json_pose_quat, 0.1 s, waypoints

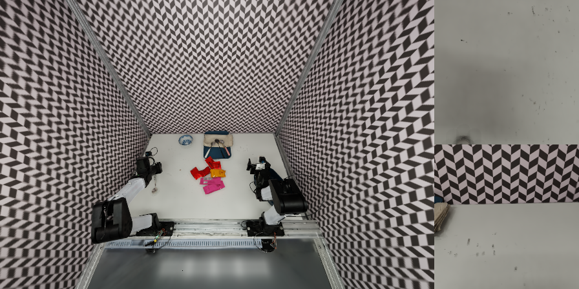R 372 -306 132, 99 -5 -13, -5 -100 1, 91. L 352 366 110, 74 12 -67, 20 -98 4, 50. Camera -112 -53 899, 63 1 -78, 0 -100 -1
{"right": {"position": [0.372, -0.306, 0.132], "rotation": [0.020, 0.751, -0.017, 0.660], "gripper": 0.091}, "left": {"position": [0.352, 0.366, 0.110], "rotation": [0.024, -0.907, -0.098, -0.408], "gripper": 0.050}}

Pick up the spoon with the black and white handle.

{"left": {"position": [0.335, 0.373, 0.098], "rotation": [0.019, -0.943, -0.105, -0.315]}}
